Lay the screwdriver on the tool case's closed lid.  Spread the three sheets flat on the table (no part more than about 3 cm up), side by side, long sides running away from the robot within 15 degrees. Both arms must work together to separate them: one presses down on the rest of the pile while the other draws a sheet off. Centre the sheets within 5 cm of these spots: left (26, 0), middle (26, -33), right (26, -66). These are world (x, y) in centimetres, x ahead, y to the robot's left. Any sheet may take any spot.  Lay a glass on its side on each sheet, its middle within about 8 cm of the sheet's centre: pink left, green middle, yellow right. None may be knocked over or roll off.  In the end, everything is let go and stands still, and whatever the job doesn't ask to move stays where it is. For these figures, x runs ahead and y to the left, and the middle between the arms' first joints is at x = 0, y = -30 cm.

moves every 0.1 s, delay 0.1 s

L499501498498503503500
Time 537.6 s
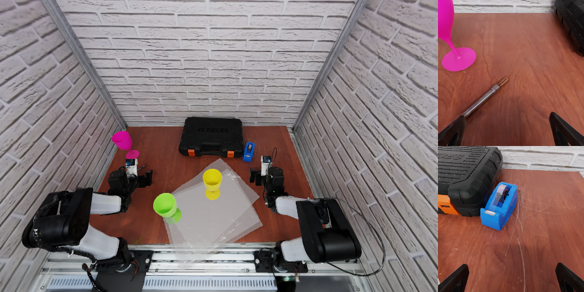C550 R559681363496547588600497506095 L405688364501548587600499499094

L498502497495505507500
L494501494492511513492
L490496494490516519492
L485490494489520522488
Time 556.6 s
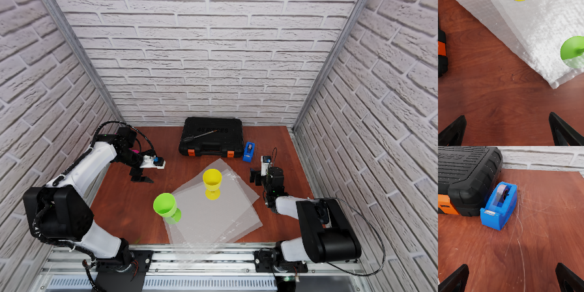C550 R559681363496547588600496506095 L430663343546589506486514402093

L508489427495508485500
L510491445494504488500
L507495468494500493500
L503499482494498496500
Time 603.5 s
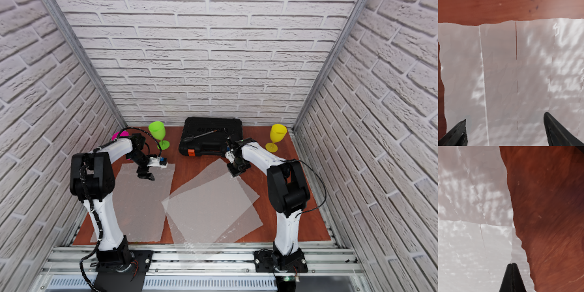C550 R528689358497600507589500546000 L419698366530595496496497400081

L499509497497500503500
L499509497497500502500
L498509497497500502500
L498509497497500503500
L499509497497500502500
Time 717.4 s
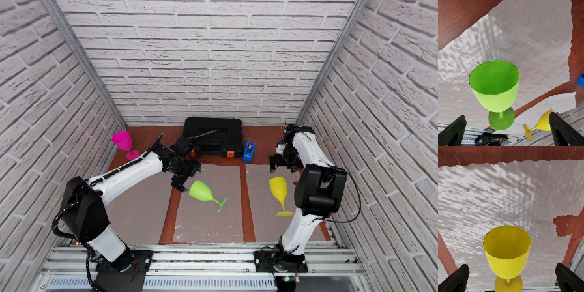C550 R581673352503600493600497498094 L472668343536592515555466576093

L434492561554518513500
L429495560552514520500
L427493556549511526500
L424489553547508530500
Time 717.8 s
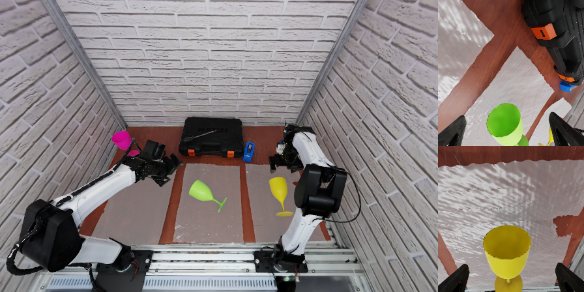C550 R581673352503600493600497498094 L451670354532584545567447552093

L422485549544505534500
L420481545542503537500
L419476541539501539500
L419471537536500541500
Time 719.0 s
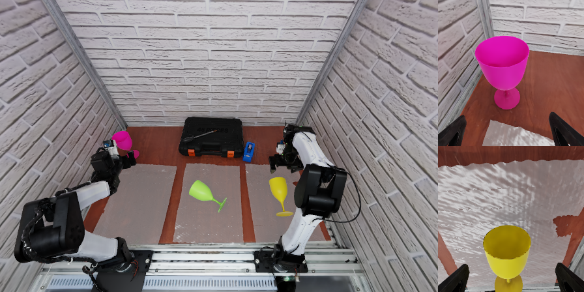C550 R581673352503600493600497498094 L383667377477539589597502523093

L497497508504499499500
L497496508505499499500
L497496508505499499500
L497496508505499499500
L497495508505499500500
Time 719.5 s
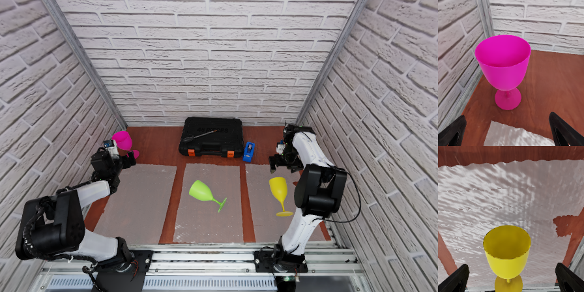C550 R581673352503600493600497498094 L383667377477539589597502524093

L498495508505499500500
L498494507505499500500
L498491506505500501500
L499490504505500501500
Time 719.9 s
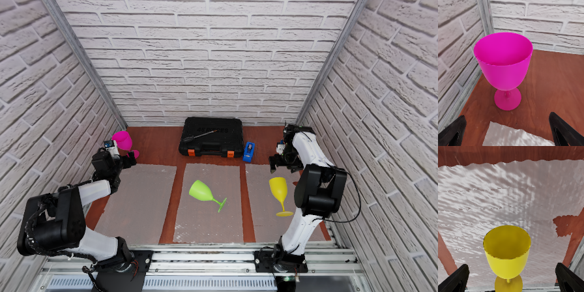C550 R581673352503600493600497498094 L383668378477539589597501524093

L499493503503500501500
L500497501
hold
L500502499
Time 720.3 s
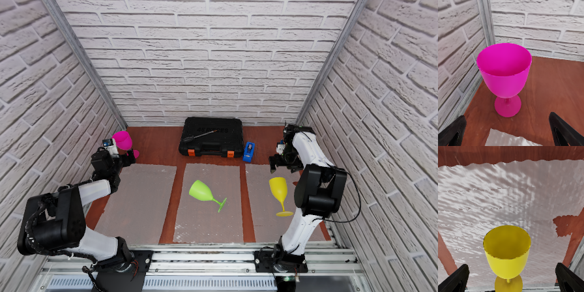C550 R581673352503600493600497498094 L382665380477535591597501524093

L500502499
L500502499
L500502499
L500502499
L500502499
L500502499
L500502499
L498503506
L496504512
L493508523498500499500
L490510530
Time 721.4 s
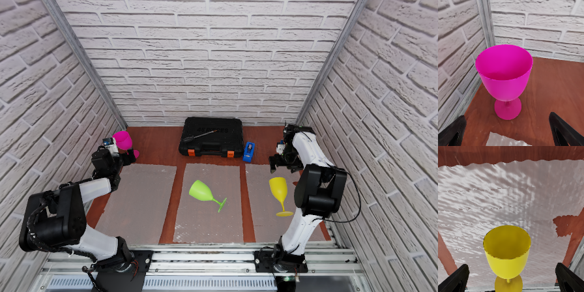C550 R581673352503600493600497498094 L382666383477535591597501524093

L489510534
L489511534
L491510531
L492510529
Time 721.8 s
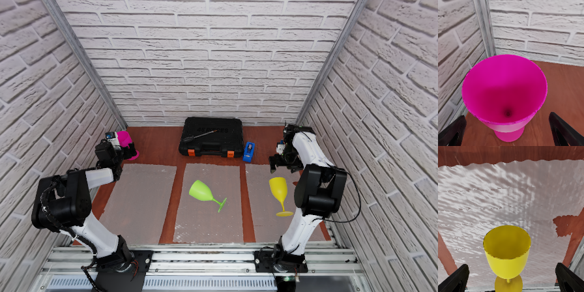C550 R581673352503600493600497498094 L378669395477536590597501525093

L494509522
L496508516
L499507507
L500506503
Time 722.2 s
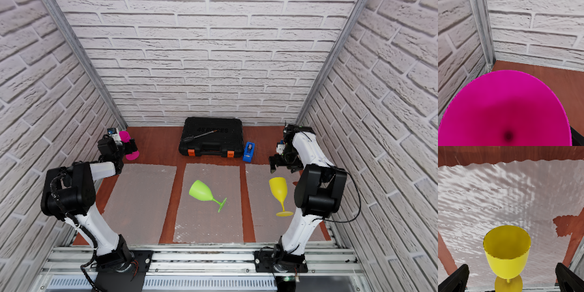C550 R581673352503600493600497498094 L376670401477535591597501525093

L501505500
L501505500
L501505500498500499474
L501504500498500499474
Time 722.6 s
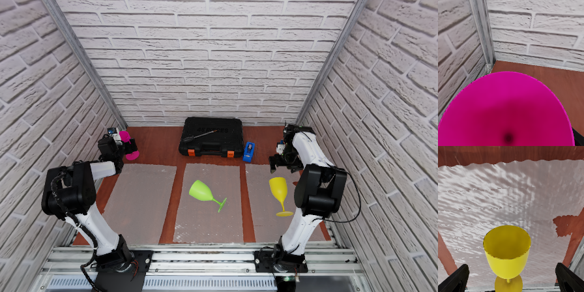C550 R581673352503600493600497498094 L376670401477536591597501525088

L501504500498500500486
L501504500499500500490
L501504500499500500490
L501504500499500500490
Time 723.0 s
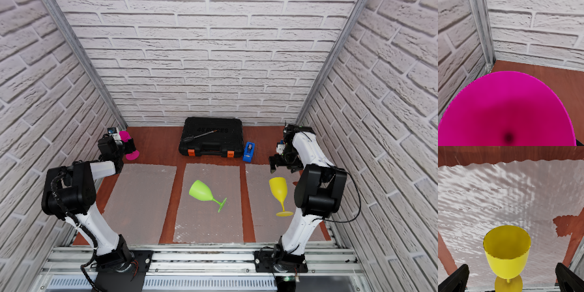C550 R581673352503600493600497498094 L376670402477536590597500525079

L501504500
L500504500
L500504499
L500504499
L500504499
L499504499
L499503499
L500504499
L500504499
L500503499
L500503499
L501489499502500500490
L501475499505500501490
L501453499509500503490
L500432499514500504490
L501426496511501502490
L502422495508502501490
L505427492503502499490
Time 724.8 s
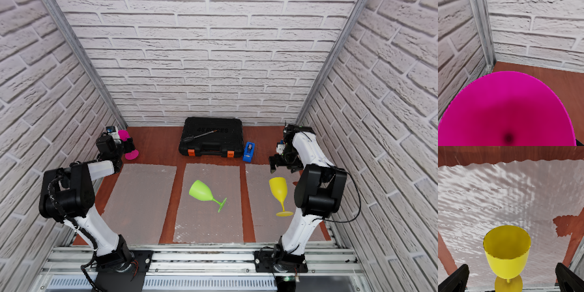C550 R581673352503600493600497498094 L376664401477536590597501525079

L508437488497503498490
L512449480492503497490
L516456474489504497490
L521459468488504497490
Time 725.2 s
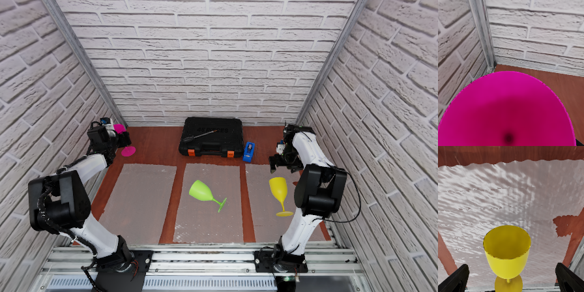C550 R581673352503600493600497498094 L378655398479544587597500524079

L525459465487505497490
L530460460487506498490
L533463457486507499490
L535469451484508499490
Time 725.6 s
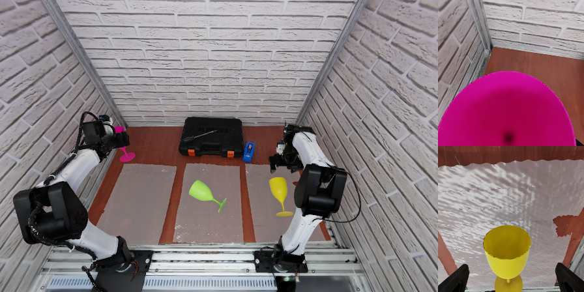C550 R581673352503600493600497498094 L383650389483561578598500521079

L534473447482508499490
L535481442480508499490
L535487437478509500490
L535498432473509500490
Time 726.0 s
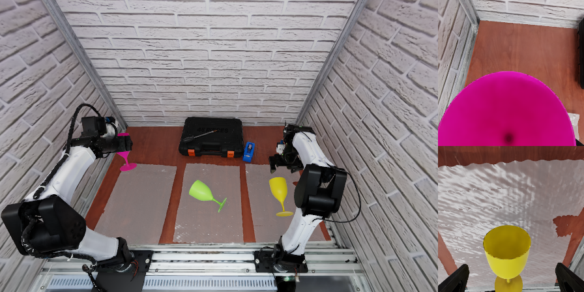C550 R581673352503600493600497498094 L395649373492579560599502511079

L533506428469509500490
L529519426464508500490
L525530425459507500490
L518536440462505499490
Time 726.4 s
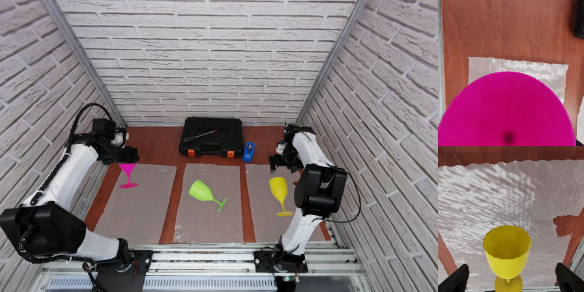C550 R581673352503600493600497498094 L405656354497596529600503501079

L511537456467503499490
L505532472476502499490
L502528482481501500490
L502527487484501500490
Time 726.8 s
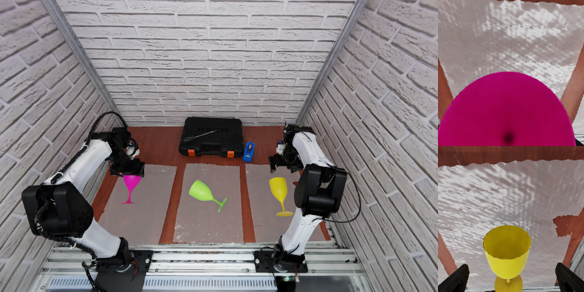C550 R581673352503600493600497498094 L407670345499600497600501498079

L501529488484501500490
L501528490485501500490
L500527491486501500490
L500524492487501500490
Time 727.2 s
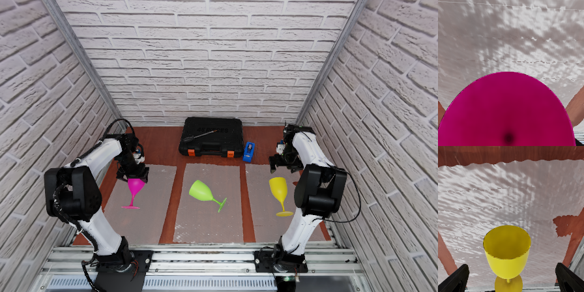C550 R581673352503600493600497498094 L407683344500598480600500497079

L500521493488501500490
L500513495491501500490
L500506498494501501490
L500499498497501501490
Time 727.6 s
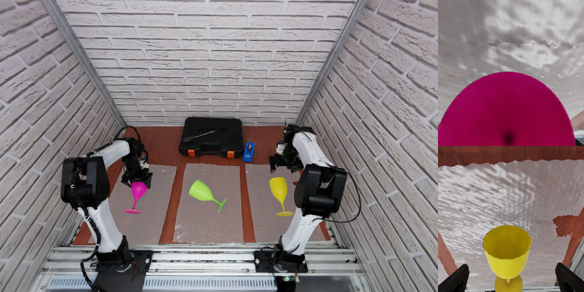C550 R581673352503600493600497498094 L408692343500595468600499498079

L500501498497501501490
L500501498
L500500498
L500501498
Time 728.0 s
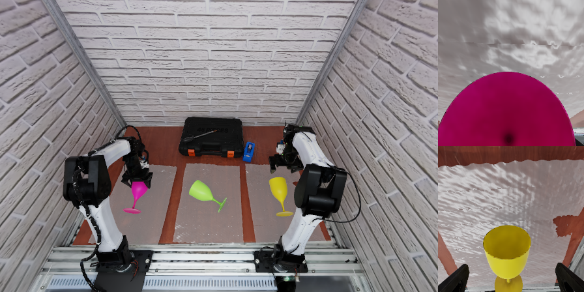C550 R581673352503600493600497498094 L408692343500594466600499497079

L500501498
L500501498499501501516
L500501498499501501516
L500500498499501501512
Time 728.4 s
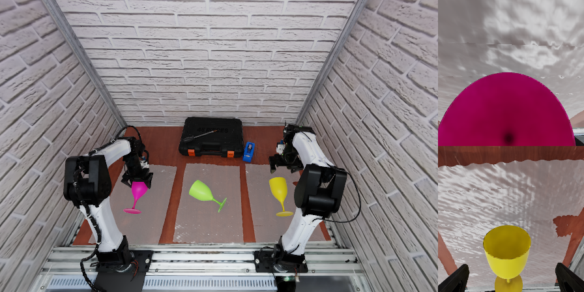C550 R581673352503600493600497498094 L408693343500594466600499497093

L500495497
L500493496
L500493496
L500493496
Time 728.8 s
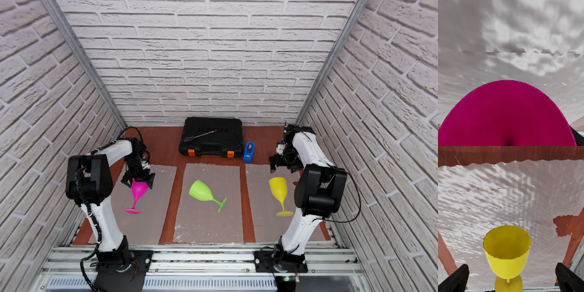C550 R581673352503600493600497498094 L408694343499594465600500496093

L500493496
L500494497
L500494498
L500496500
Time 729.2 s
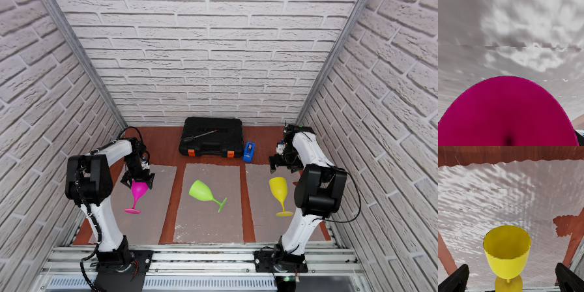C550 R581673352503600493600497498094 L408693342499594465600500496093

L500498500
hold
L500497502502500500500
L500493503504500500500
L500482508508500500500
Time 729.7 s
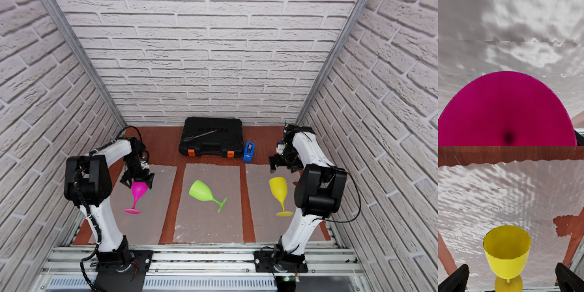C550 R581673352503600493600497498094 L408691342499594466600500496093

L500472512512500500500
L500460517518500500500
L500452522521500501500
L500456522520500501500
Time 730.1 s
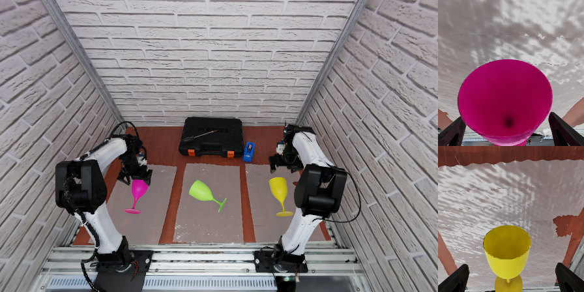C550 R581673352503600493600497498094 L407683344499597477600501496093

L501465521516500500500
L501483514509500500500
L501494511505500500500
L501499509503500500500
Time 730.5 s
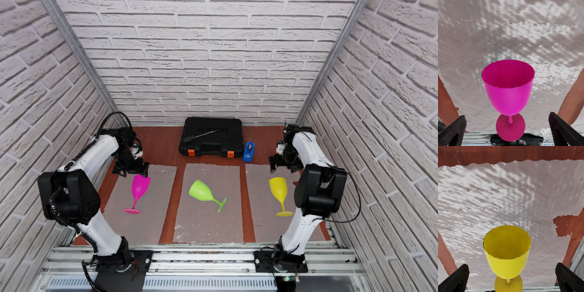C550 R581673352503600493600497498094 L407672348498600491600502497093

L501499509503500499500
L501499509503500500500
L501499509503500500500
L501499509503500500500
L500499508
L500501506
L500502503
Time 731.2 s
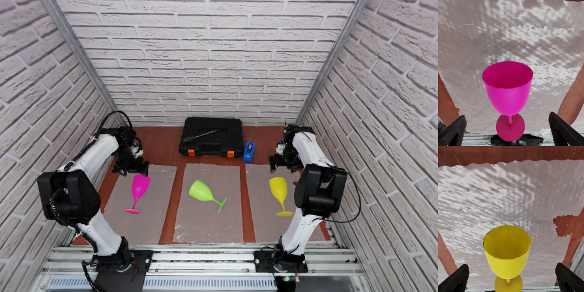C550 R581673352503600493600497498094 L408671349498600493600502496093

L500503502
L500503501
L500503501
L500503500
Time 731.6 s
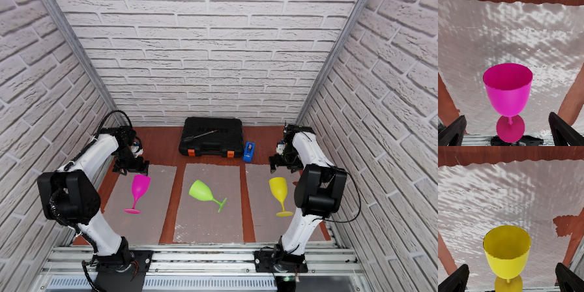C550 R581673352503600493600497498094 L408671350498600494600502496093

L500502500
L500502500
hold
hold
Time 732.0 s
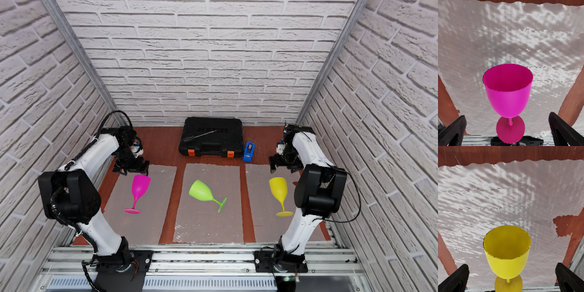C550 R581673352503600493600497498094 L408672350498600493600502496093

hold
hold
hold
hold
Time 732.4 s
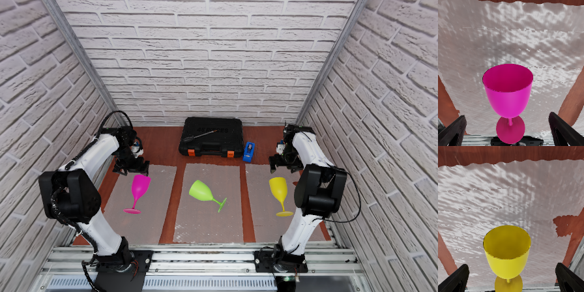C550 R581673352503600493600497498094 L408672350498600493600502496093

hold
hold
hold
hold
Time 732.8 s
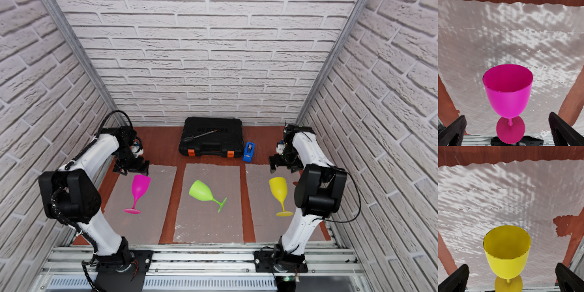C550 R581673352503600493600497498094 L408672350498600493600502496093

hold
hold
hold
hold
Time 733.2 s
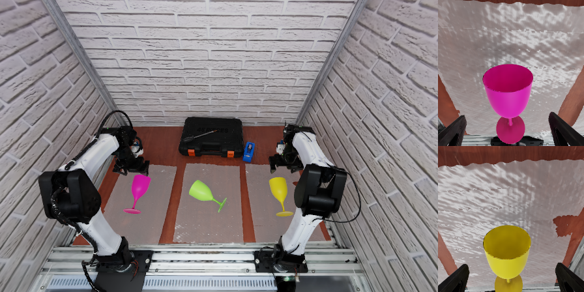C550 R581673352503600493600497498094 L408672350498600493600502496093

done
